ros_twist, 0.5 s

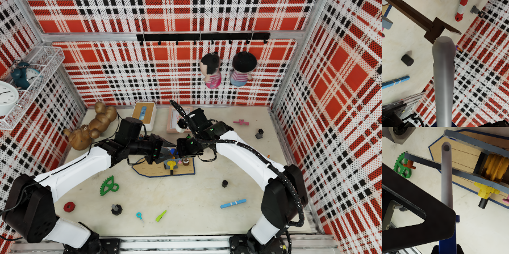R 287 -12 211, 13 63 -77, 37 -75 -55, 10. L 304 12 210, 20 -84 -51, 58 -31 75, 42. Camera -133 -64 879, 64 0 -77, -1 -100 -1

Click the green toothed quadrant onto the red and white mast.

right_twist: {linear: {x: -0.030, y: -0.012, z: 0.017}, angular: {x: 0.00, y: -0.02, z: -0.04}}
right_gripper: {position: 0.000}
left_twist: {linear: {x: 0.001, y: 0.000, z: 0.000}, angular: {x: 0.00, y: 0.01, z: 0.00}}
left_gripper: {position: 0.042}
